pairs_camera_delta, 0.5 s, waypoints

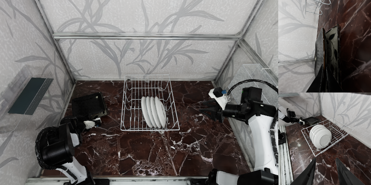R 308 70 710, -73 -7 68, 57 -62 54, 48. L -311 147 941, 21 -44 87, 16 90 41, 7. Camera 882, 1 -64 -77

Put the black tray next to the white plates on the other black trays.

R: position x=+0 y=+0 z=+0 rotation rx=+0.1 ry=-0.1 rz=+0.0 grip=-1 | L: position x=+2 y=-22 z=-14 rotation rx=+5.5 ry=+0.4 rz=+2.8 grip=-7
